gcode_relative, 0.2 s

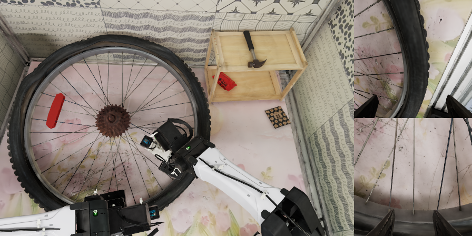R 269 -68 110, 28 16 -95, 88 -44 18, 54. L 96 77 116, 24 -2 -97, -95 -21 -23, 93. Camera 5 -56 881, 48 -3 -88, 2 -100 4

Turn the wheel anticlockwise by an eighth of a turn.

T1 G91 G1 X3.0 Y1.3 Z-10.2 A0.1 B-0.2 C-0.1 S31.6
